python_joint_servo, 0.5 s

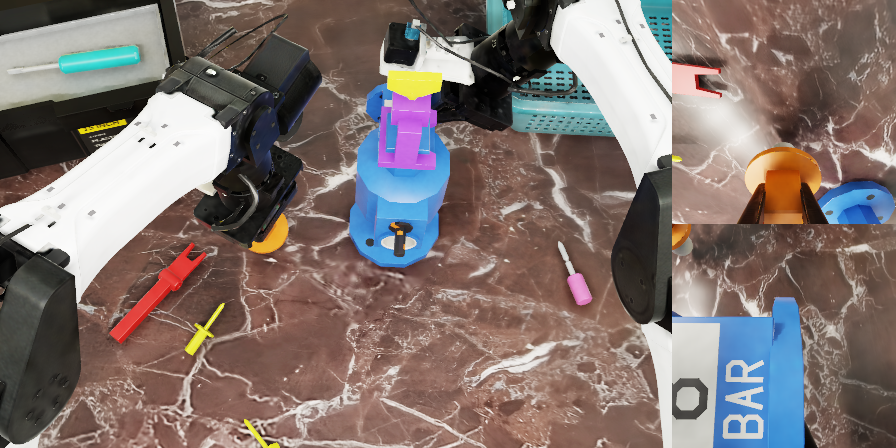R joints 13 140 130 -69 -31 -70, 479 -98 92, 2 55 -84, 100 -6 -2, 9. L joints -31 122 99 -64 -1 -90, 363 88 67, 5 -2 -100, 85 -52 5, 22. Camera 7 -2 857, 41 1 -91, 0 -100 -1
right.servo_j([0.228, 2.449, 2.275, -1.212, -0.549, -1.227])
right.gripper.move(0.009)
left.servo_j([-0.547, 2.124, 1.726, -1.115, -0.012, -1.574])
left.gripper.move(0.022)

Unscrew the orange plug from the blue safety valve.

right.gripper.move(0.000)
left.servo_j([-0.544, 2.160, 1.730, -1.125, -0.009, -1.580])
left.gripper.move(0.000)
